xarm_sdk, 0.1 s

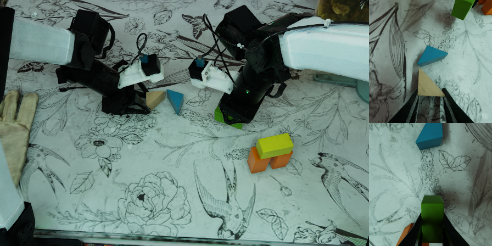R 290 -60 52, 7 21 -98, 90 -43 -3, 29. L 334 125 20, 7 -66 -75, -99 -12 1, 41. Camera -133 16 689, 53 3 -85, 5 -100 0
right.set_servo_cartesian([289.8, -60.2, 51.8, -178.5, -12.6, 64.2])
right.set_gripper_position(256)
left.set_servo_cartesian([333.6, 125.4, 20.2, 178.9, -41.6, -82.1])
left.set_gripper_position(369)

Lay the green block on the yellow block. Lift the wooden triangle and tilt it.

right.set_servo_cartesian([250.0, -91.3, 126.7, -177.5, -15.2, 87.7])
right.set_gripper_position(163)
left.set_servo_cartesian([301.5, 120.8, 64.8, 162.1, -41.5, -73.0])
left.set_gripper_position(261)
